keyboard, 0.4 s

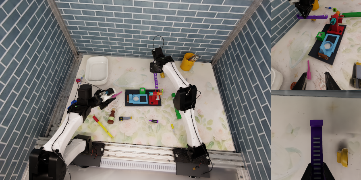R 165 820 661, -3 88 48, 100 3 0, 18. L -119 742 392, 68 49 54, 47 28 -84, 33. Camera 911, 2 86 51, 100 -2 0

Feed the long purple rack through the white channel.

R> d2 f5 s17 k1 x14 L> a31 r8 w1 k8 q7
